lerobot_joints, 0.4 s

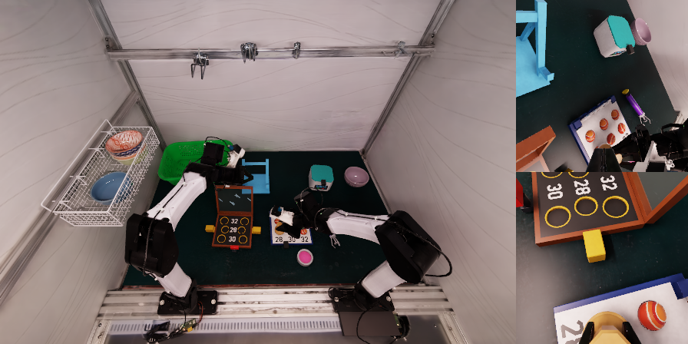R joints 36 91 43 -4 -26 -31, 257 -32 70, 19 67 -72, 97 -26 1, 22. L joints -16 94 80 -34 39 -14, 381 86 242, 32 -75 -57, -43 -66 62, 0. Camera -129 57 874, 65 0 -76, -1 -100 -1
{"right_j1.pos": 35.8, "right_j2.pos": 91.2, "right_j3.pos": 42.6, "right_j4.pos": -4.4, "right_j5.pos": -25.7, "right_j6.pos": -31.3, "right_grip.pos": 23, "left_j1.pos": -16.1, "left_j2.pos": 94.0, "left_j3.pos": 79.7, "left_j4.pos": -33.9, "left_j5.pos": 39.3, "left_j6.pos": -14.1, "left_grip.pos": 0}

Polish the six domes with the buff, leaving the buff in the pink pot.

{"right_j1.pos": 30.0, "right_j2.pos": 86.4, "right_j3.pos": 36.5, "right_j4.pos": -5.8, "right_j5.pos": -25.0, "right_j6.pos": -33.2, "right_grip.pos": 0, "left_j1.pos": -16.1, "left_j2.pos": 94.0, "left_j3.pos": 79.7, "left_j4.pos": -33.9, "left_j5.pos": 39.3, "left_j6.pos": -14.1, "left_grip.pos": 0}
